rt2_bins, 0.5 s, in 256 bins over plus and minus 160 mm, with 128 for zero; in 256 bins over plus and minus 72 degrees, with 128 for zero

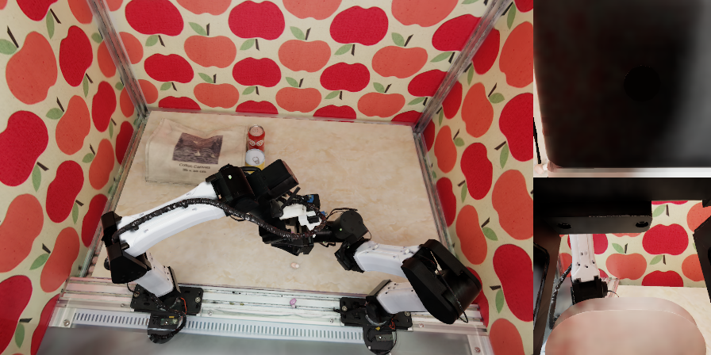R 135 4 221, -12 99 11, 99 12 -2, 59. L 141 -22 255, 6 -49 -87, -99 -13 1, 71. Camera -182 24 974, 54 1 -84, 6 -100 2

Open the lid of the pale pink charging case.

0 128 129 128 128 128 128 132 128 132 133 128 128 128 61
